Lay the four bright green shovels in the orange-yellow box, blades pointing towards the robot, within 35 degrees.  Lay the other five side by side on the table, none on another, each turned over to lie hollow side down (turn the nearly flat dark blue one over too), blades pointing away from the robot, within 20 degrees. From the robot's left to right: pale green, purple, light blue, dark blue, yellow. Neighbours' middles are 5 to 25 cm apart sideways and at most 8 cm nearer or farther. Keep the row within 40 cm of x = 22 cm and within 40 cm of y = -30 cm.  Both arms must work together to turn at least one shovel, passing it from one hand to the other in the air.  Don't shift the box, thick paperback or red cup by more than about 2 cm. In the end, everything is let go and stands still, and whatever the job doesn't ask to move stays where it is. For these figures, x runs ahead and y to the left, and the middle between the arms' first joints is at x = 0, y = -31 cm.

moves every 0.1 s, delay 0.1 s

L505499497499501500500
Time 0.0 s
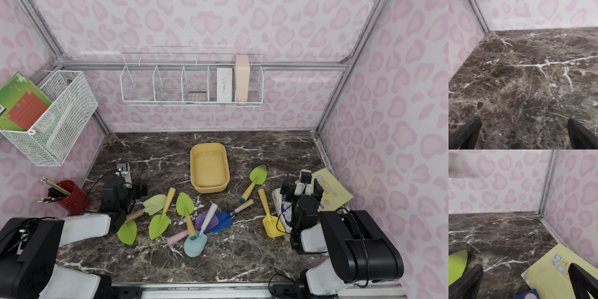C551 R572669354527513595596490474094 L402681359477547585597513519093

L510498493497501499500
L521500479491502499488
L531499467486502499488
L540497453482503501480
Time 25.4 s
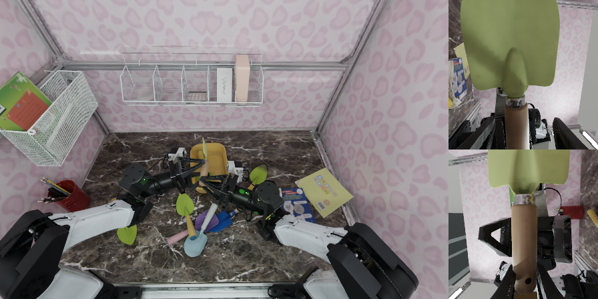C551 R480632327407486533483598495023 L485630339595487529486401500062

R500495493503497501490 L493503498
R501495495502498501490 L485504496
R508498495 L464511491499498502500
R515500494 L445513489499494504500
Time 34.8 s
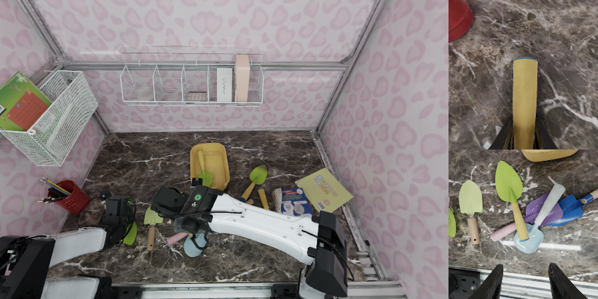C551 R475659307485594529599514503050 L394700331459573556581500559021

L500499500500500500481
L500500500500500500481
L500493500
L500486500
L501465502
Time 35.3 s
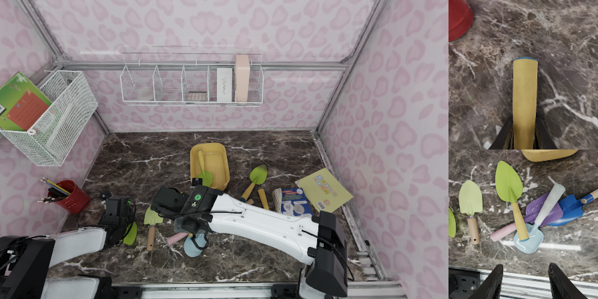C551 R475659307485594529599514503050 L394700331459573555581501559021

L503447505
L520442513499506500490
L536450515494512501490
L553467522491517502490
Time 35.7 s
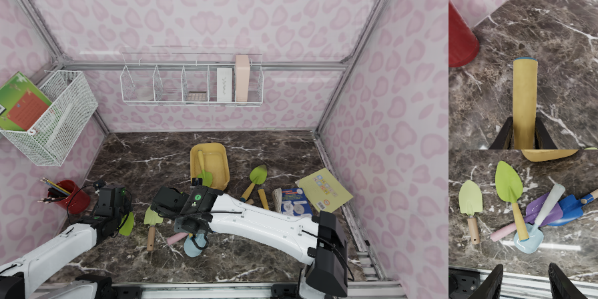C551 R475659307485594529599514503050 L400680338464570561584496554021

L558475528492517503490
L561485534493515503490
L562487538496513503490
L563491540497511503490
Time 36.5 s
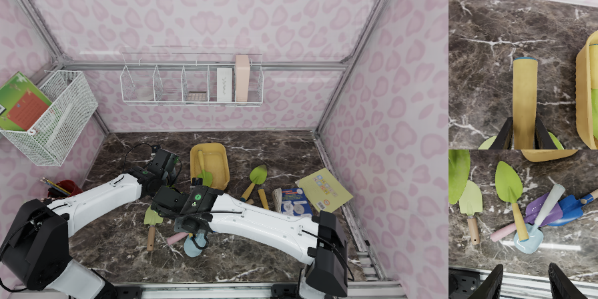C551 R476660308486595529599514502050 L444673364483576563597503523021

R552489508500498497500 L561504539497505504490
R562482509500499499500 L561508539497505505490
R564480508500500500500 L561510539497504505490
R550486503499500500500 L556511537498503504490
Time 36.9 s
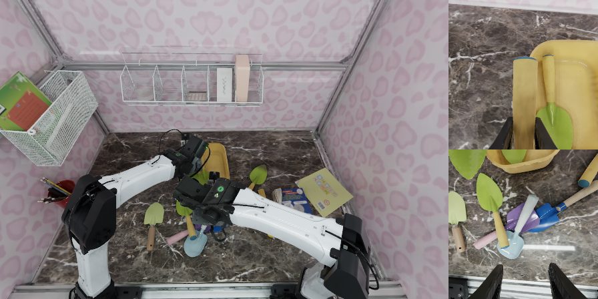C551 R493656314489594532599513498050 L467674380486576563599505515021

R535493498498499499500 L552510535500502503490
R517499494497497499500 L537507526501501502490
R508502492497497499500 L525505519501500501490
R505501491497497500500 L509504507
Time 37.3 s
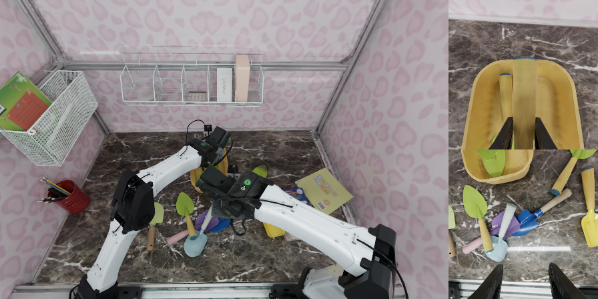C551 R501654315491594533599511496050 L483676391489575565599503512021

R504500491497497501500 L501503502
R504500491497498501500 L498504499
R504500492497498501500 L499503499
R503499493 L499503500
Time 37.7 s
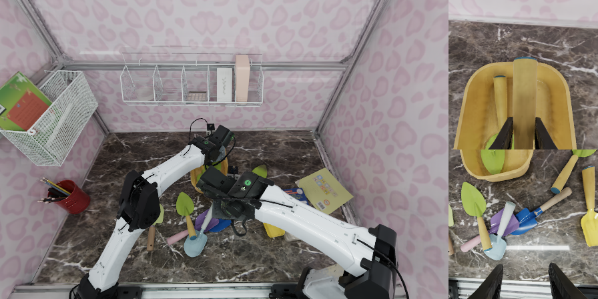C551 R501655315490594531599511497050 L484676392489576565599504512021

R502498495 L500503501
R501499497 L500503501
L501503500
hold
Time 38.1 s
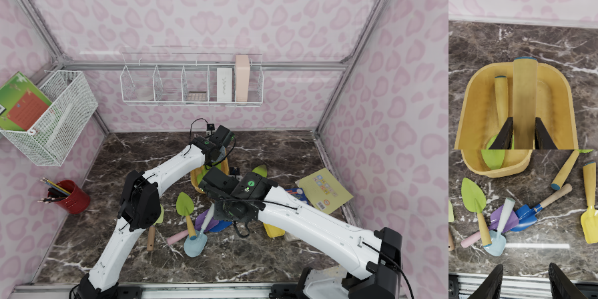C551 R502654313489595530599512498050 L484677392487575565599505513021

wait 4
L500505502
L500510502
L500523505501499499490
L501535507502499499490
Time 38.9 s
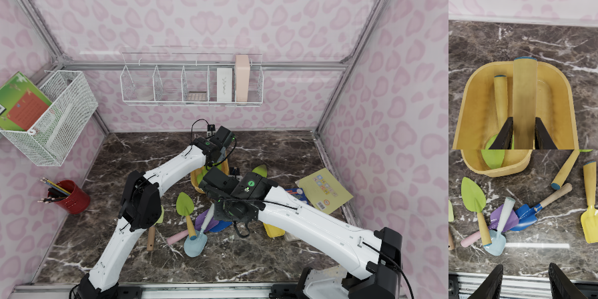C551 R502654313489595530599512498050 L484678392487575565599505513021

L500544506
L500546505
L499537504
L498527503
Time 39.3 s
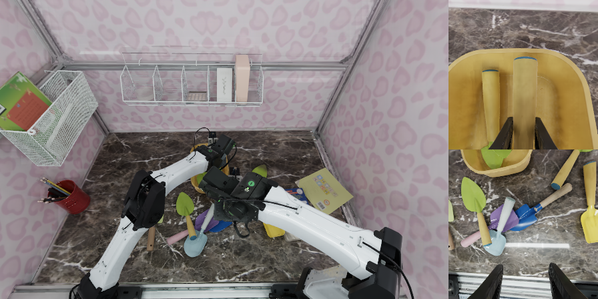C551 R502654313489595530599512498050 L484690392487575565599506513021

L498518502501500499490
L498515502
L498511502
L497511500
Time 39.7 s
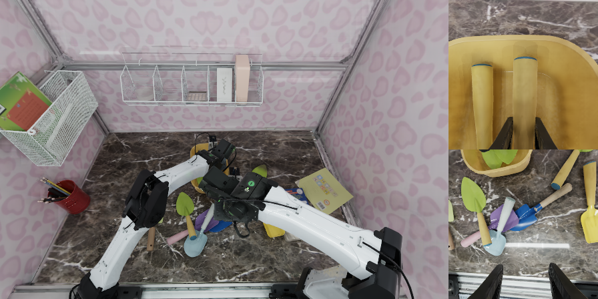C551 R502654313489595530599512498050 L485694393487574566599505514021

L497511499
L496511499
L496510499
L496510499
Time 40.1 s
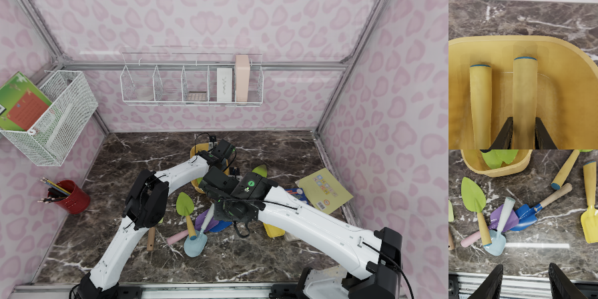C551 R502654313489595530599512498050 L485695393488574566599504514021

L497509498
L498505500
L499502501500500500521
L500500501500500500521
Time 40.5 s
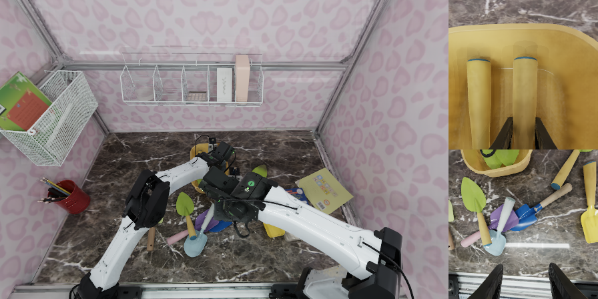C551 R502654313489595530599512498050 L484697392487575565599505514021

L499500501500500500518
hold
L499493500
L500485500
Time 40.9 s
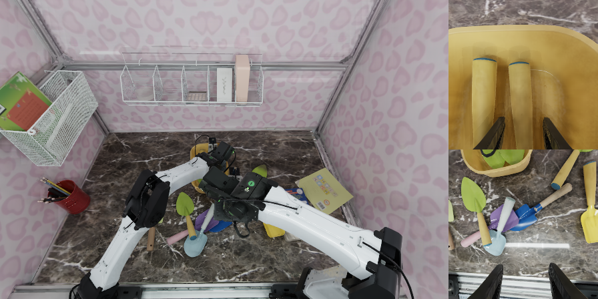C551 R502654313489595530599512498050 L484697392487574565599505514040

L501462498
L502439497
L492425483497507500500
L481420467493513501500
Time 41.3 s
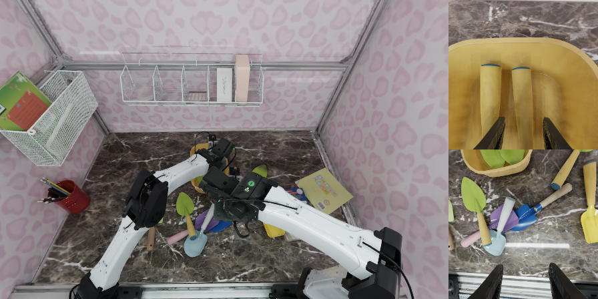C551 R502654313489595530599512498050 L484689392487575565599506513040

L459432444488518503500
L446442435486519503500
L437457429484519502500
L438467430484518501500
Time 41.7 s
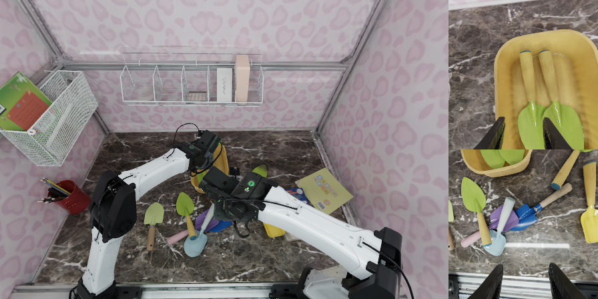C551 R502654313489595530599512498050 L470674377491582556599512499040

R494503500501498499500 L441472429484518500500
R489505500501496499500 L443472427484517499500
R472511502502490497500 L444471425485516497500
R456515503503484496500 L444471424486514496500
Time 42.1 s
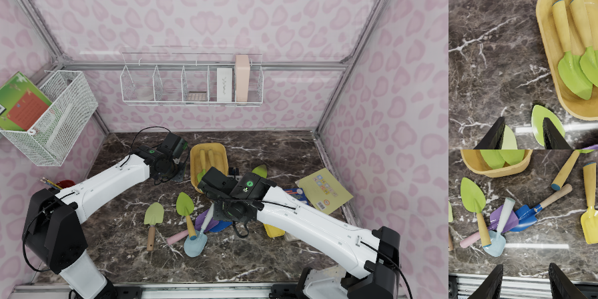C551 R501655313490595530599511499050 L448667357495590544598513485040

R436520503505478495500 L444472424487511494500
R425520504506475496500 L445474426489508493500
R427518504506478497500 L449476434492503493500
R434516504505481497500 L454478441494499493500
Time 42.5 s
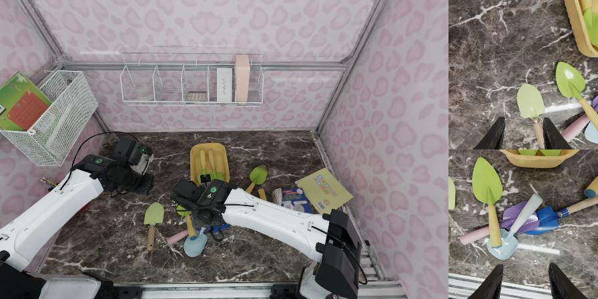C551 R480665312492595529597501523050 L424657335501594535598506481040

R452510504504487499500 L469483456496498494500
R465504503503491500500 L481489467497499494500
R481499502502495501500 L495495477497502495500
R488497501502497501500 L503497484498503496500
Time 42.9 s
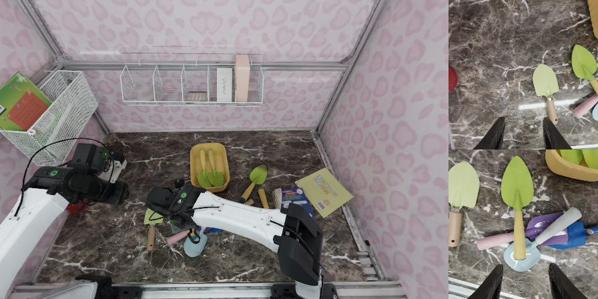C551 R469669313491595530595499532050 L413653327501594534599504486040

R493497500 L506497488499503497500
R494497500 L506496489500502497500
R494497500 L506496490500502497500
R494498500 L506496490500502497500
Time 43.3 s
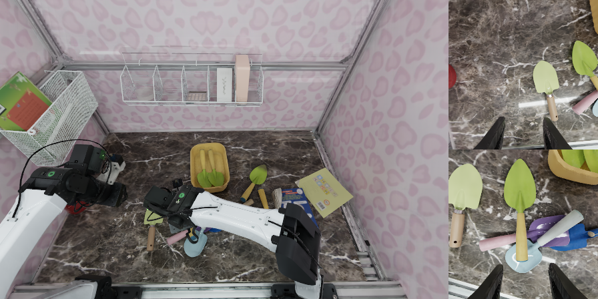C551 R468669313490595531594499533050 L413654326502594533599503486040

R494498500 L505496492500502497500
R496500500 L503498494
R498500500 L502500497
hold
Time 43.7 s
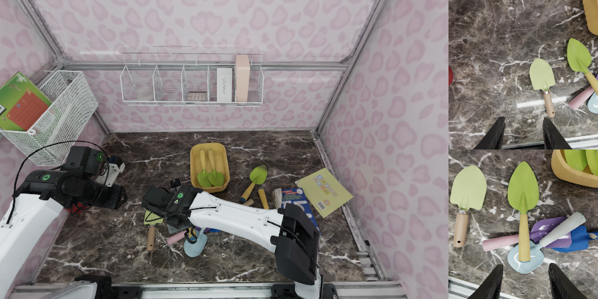C551 R467668313489594531594499534050 L414652324505594533599500484040

hold
hold
hold
R501507497
R502514495
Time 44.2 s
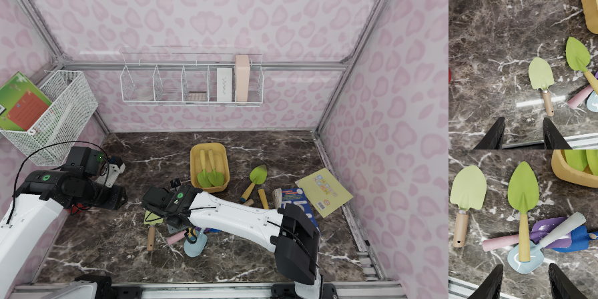C551 R467668313489594531594499534050 L414652323506594533599500484040

R502530490500499501500
R503543486500498501500
R502543489
R497535494501500505500
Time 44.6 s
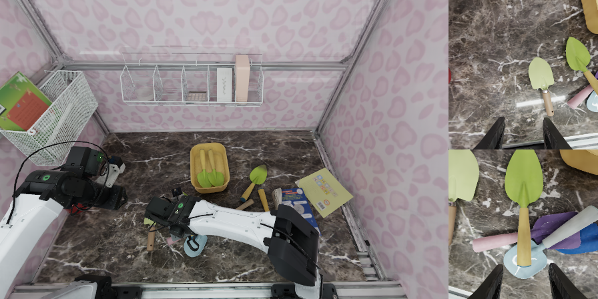C551 R468679310491595530593497537050 L414652323506594533599500484040

R494524500502501506500
R495521501501501505500
R499521500
R503524499500501500500
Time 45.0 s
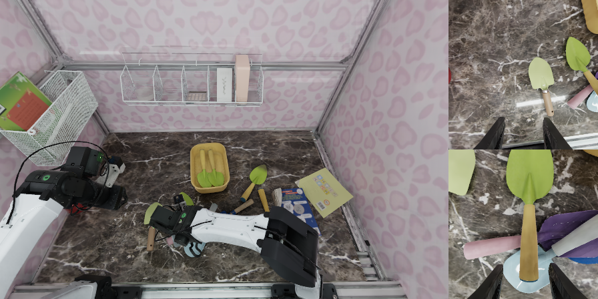C551 R467686309487594532593500538050 L414652323506594533599500484040

R506523498
R507521497499501498500
R507515497
R506510498
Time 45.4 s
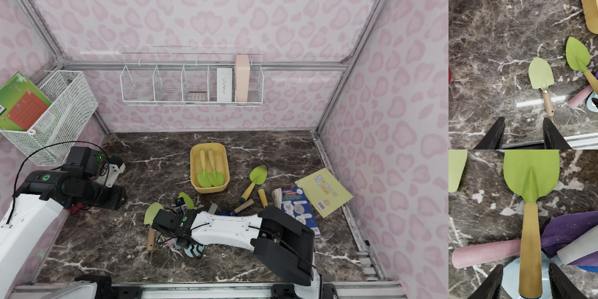C551 R467692309487594532593500538050 L414652323506594533599500484040

R506508498
R507507498
R507508497499501498500
R508508497498501498500
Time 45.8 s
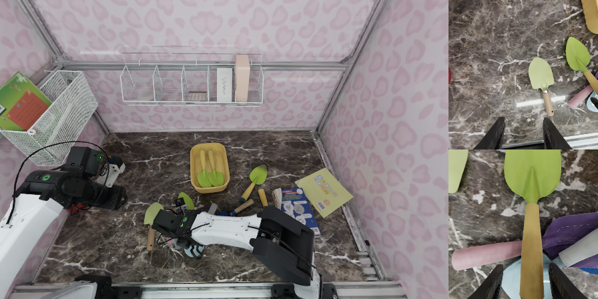C551 R467692309486594532593500538050 L414652323506594533599500484040

R507506498499501498500
R504504498
R502502499
hold
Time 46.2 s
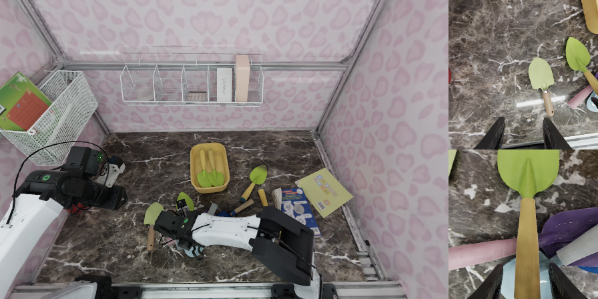C551 R469694309488594531593499537050 L414652323506594533599500484040

hold
hold
hold
R500500500500500500460
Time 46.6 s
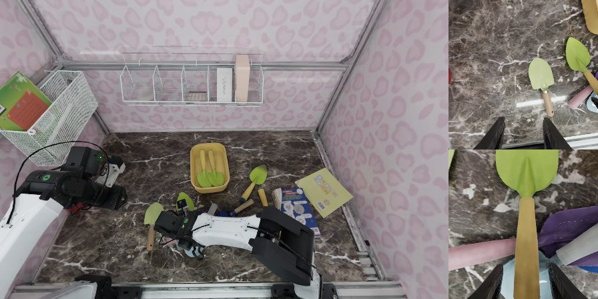C551 R469694309488594531593499537050 L414652324506594533599500484040

R500500500500500500460
R500500500500500500467
R500500500500500500476
R500500500500500500476
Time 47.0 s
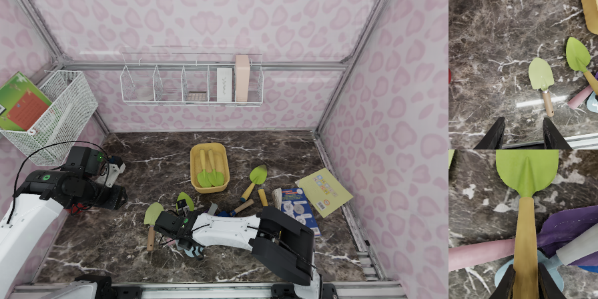C551 R469694309488594531593499537025 L414653324506594533599500484040

R500500500500500500476
R500492500
R500483500
R501461503499499502490
R500438506498497505490
R498421522501486522490 L503498502501497497500
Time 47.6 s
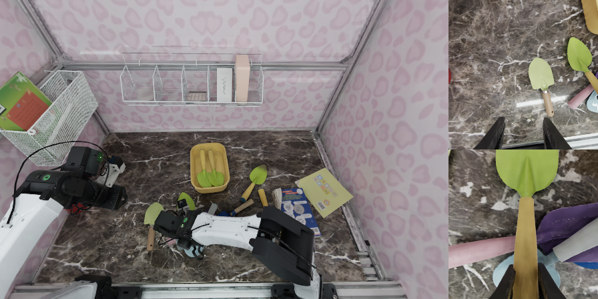C551 R470692308490595530593498537025 L414653324506594533599500484040

R497413535503474539490 L507497503502495494500
R501417545514464546490 L519491509504488482500
R494423546526457549490 L531485515506481471500
R487430539539455544490 L544476520506476458508
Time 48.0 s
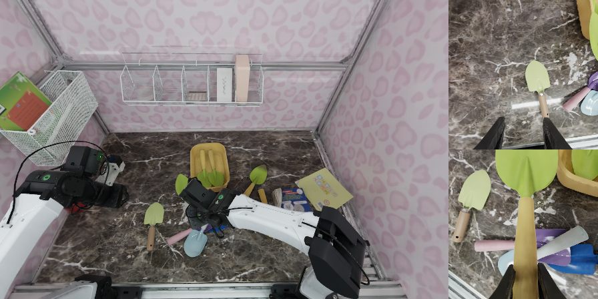C551 R476672320459586530584522549025 L417652325510593535599493489040

R485429535547455541490 L552469524506473449508
R488424533556459537490 L555465524502476444509
R491418533562462534490 L556464522499479443505
R495417529567465530490 L556462521494485443508
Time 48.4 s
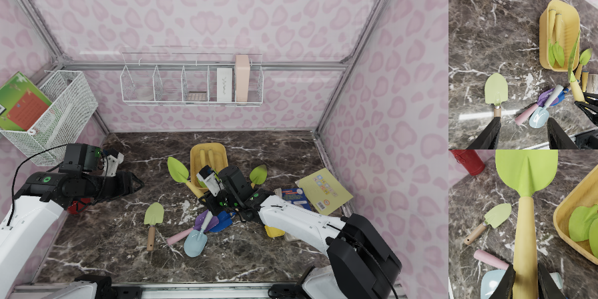C551 R479665333426559533555524580025 L430646332539580545587451512050

R497418525571467526490 L556461520491489443505
R500426521573470520490 L558459520486496444508
R503437517572473515490 L558461519481502444505
R506442513572475511490 L559462518476509448508
